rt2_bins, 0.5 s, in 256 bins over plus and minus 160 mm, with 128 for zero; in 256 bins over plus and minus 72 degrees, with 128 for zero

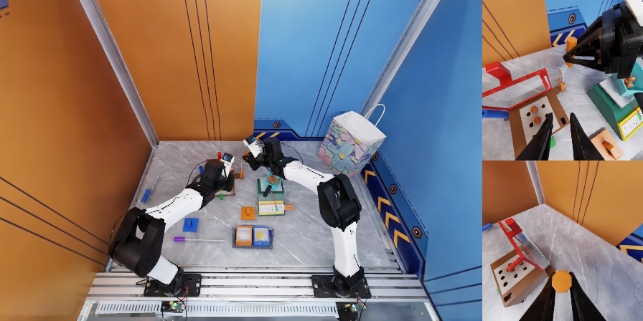R 504 35 162, 58 65 -49, 74 -67 -1, 18. L 397 110 161, 74 -36 -57, -44 -90 0, 24. Camera -124 54 879, 64 1 -76, 1 -100 0

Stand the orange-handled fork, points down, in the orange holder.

0 129 127 101 128 128 128 255 128 128 128 128 128 128 187
